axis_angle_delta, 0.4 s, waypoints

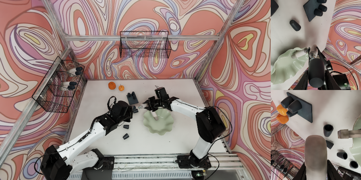R 359 -6 127, 28 71 -65, -75 -26 -60, 33. L 280 87 206, 68 -44 -59, 66 0 75, 31. Camera -119 65 896, 63 0 -78, -1 -100 -1

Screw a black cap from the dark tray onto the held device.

right position: 1.2 1.2 2.6; rotation: 0.95 -0.30 -0.08 6.6; gripper: 0.0
left position: 0.6 -0.5 1.5; rotation: -0.66 -0.75 0.04 4.1; gripper: 0.0
